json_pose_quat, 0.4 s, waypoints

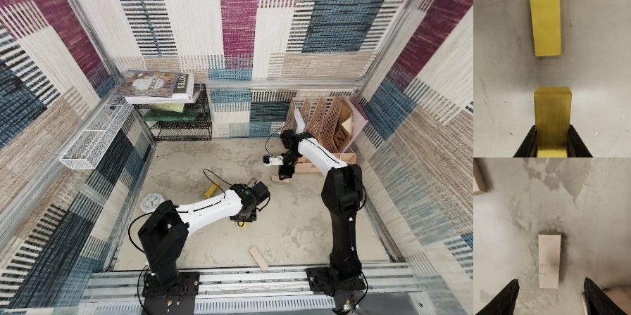R 441 -176 68, 3 15 -99, 98 -21 0, 67. L 224 32 63, 16 0 -99, -5 -100 0, 29. Camera -43 58 797, 63 -1 -78, -3 -100 -1
{"right": {"position": [0.441, -0.176, 0.068], "rotation": [0.048, -0.777, -0.625, -0.058], "gripper": 0.067}, "left": {"position": [0.224, 0.032, 0.063], "rotation": [0.000, 0.997, -0.026, 0.079], "gripper": 0.029}}

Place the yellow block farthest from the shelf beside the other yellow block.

{"right": {"position": [0.441, -0.174, 0.051], "rotation": [0.056, -0.783, -0.616, -0.063], "gripper": 0.068}, "left": {"position": [0.229, 0.035, 0.050], "rotation": [-0.006, 0.997, 0.000, 0.079], "gripper": 0.018}}
